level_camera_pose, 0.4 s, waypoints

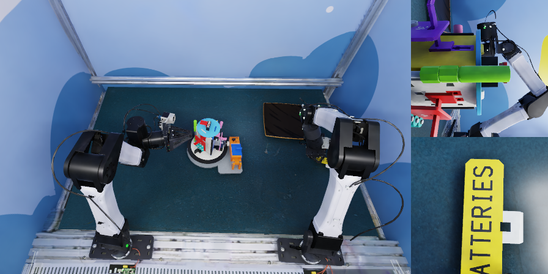R 459 817 463, 46 87 -17, -29 -3 -96, 29. L -64 688 483, 98 3 18, 3 -100 1, 13. Camera 847, 0 82 57, 100 0 0
R615704366546587483471497404029 L484672371598503518503400501013

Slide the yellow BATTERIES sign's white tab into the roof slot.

R615701367548586485471500404006
